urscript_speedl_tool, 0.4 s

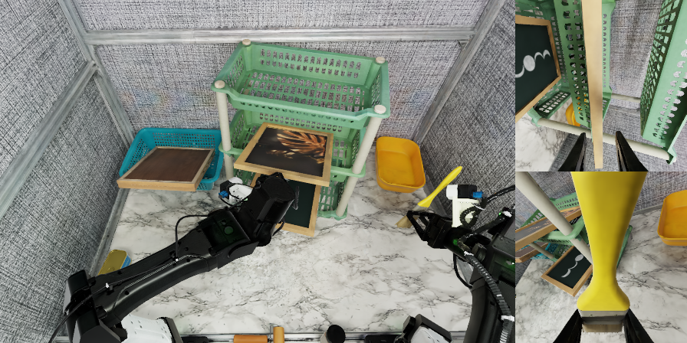R 380 615 370, -39 42 82, 87 45 18, 37. L 43 557 432, 26 34 91, 7 -94 33, 26. Camera 893, -1 77 64, 100 1 0

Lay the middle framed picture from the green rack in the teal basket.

speedl(in_tool([0.000, 0.000, 0.000, 0.00, 0.00, 0.00]), a=5) # right
rq_move(255) # right
speedl(in_tool([0.000, -0.001, 0.000, 0.02, 0.01, 0.01]), a=5) # left
rq_move(182) # left
